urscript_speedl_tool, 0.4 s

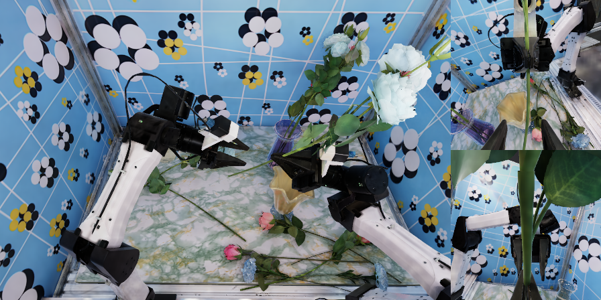R 113 432 342, -92 -38 6, 16 -24 96, 2. L 39 459 370, 95 28 -13, -20 25 -95, 36. Camera 888, 0 77 64, 100 0 0

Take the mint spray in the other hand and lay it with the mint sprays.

speedl(in_tool([0.000, 0.000, 0.000, 0.00, 0.00, 0.00]), a=5) # right
rq_move(255) # right
speedl(in_tool([0.000, 0.002, 0.002, 0.00, 0.00, 0.00]), a=5) # left
rq_move(156) # left
